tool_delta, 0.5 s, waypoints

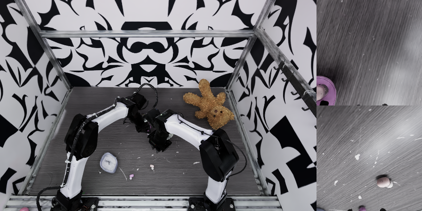R -6 796 350, -20 97 -13, 72 6 -69, 24. L -50 828 476, 46 89 -8, 31 -24 -92, 19. Camera 891, 1 78 62, 100 -1 0

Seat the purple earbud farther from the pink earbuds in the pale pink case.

R500500504498499500499 L579483521493536549496
